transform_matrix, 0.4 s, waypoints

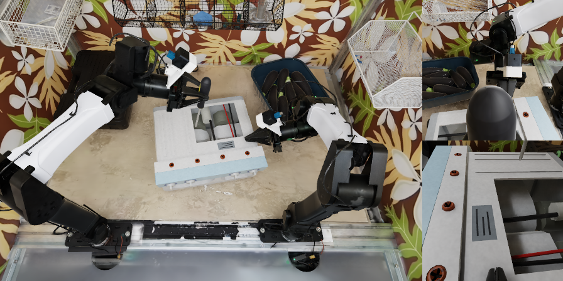R 245 -171 180, -2 93 -37, 100 3 3, 0. L 286 -33 349, 0 -97 -25, -100 -1 4, 27. Camera -113 -36 834, 48 -2 -88, -2 -100 1
right matrix: -0.034 0.999 -0.017 0.245 0.368 0.028 0.929 -0.171 0.929 0.026 -0.368 0.180; gripper: 0.000
left matrix: 0.045 -0.999 0.000 0.286 -0.254 -0.011 -0.967 -0.033 0.966 0.044 -0.255 0.349; gripper: 0.027

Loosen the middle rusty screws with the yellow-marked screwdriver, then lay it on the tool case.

right matrix: -0.016 0.999 -0.045 0.239 0.429 0.047 0.902 -0.176 0.903 -0.005 -0.430 0.163
left matrix: 0.008 -0.920 -0.393 0.198 -0.019 0.393 -0.920 -0.065 1.000 0.015 -0.014 0.377; gripper: 0.000
